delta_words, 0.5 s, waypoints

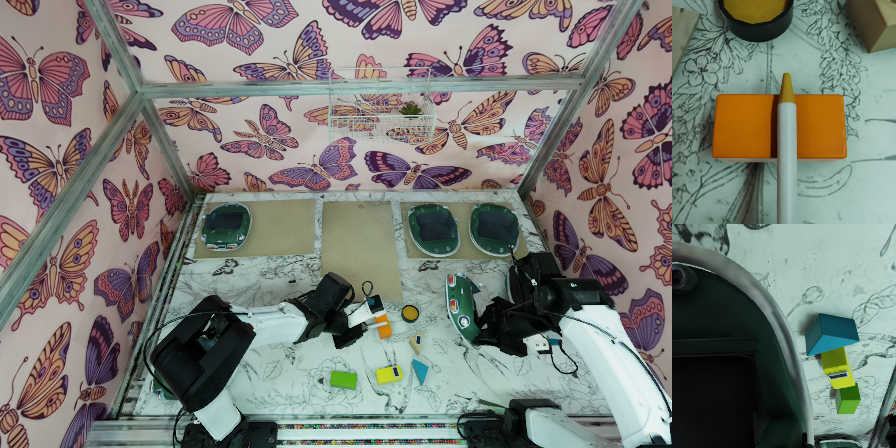R 287 727 283, -44 89 9, -20 0 -98, 20. L 53 845 353, 64 75 16, 25 0 -97, 7. Camera 883, -1 77 63, 100 2 0

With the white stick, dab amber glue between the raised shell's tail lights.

R right 1 down 1 near 1 tipaway 0 close 20 L right 20 up 35 tipnear 5 ccw 7 tipleft 11 close 7
